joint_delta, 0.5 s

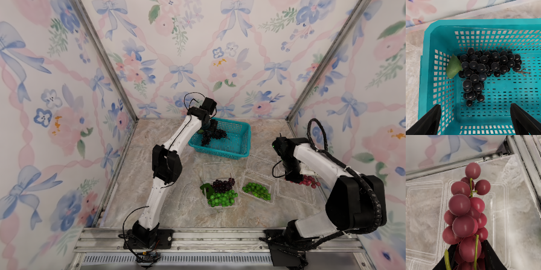R joints 4 92 66 -77 31 115, 230 -376 121, -17 -53 -83, -95 30 0, 28. L joints -28 139 142 -61 -8 -12, 530 51 157, 51 -12 -85, -24 -97 0, 80. Camera -49 74 797, 63 0 -78, 0 -100 0

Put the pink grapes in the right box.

R488535444597502492493 L503539465565498498501
